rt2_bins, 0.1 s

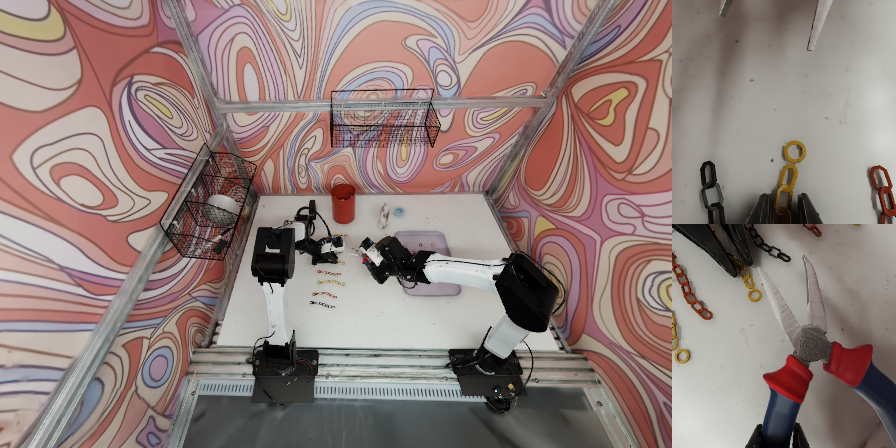R 291 19 77, 44 44 -78, 72 -70 1, 16. L 363 153 16, -4 -70 -71, -100 6 1, 16. Camera -154 115 880, 63 3 -78, 0 -100 -4

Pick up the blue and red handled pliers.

0 130 119 128 128 128 115 251 128 128 128 128 128 128 180
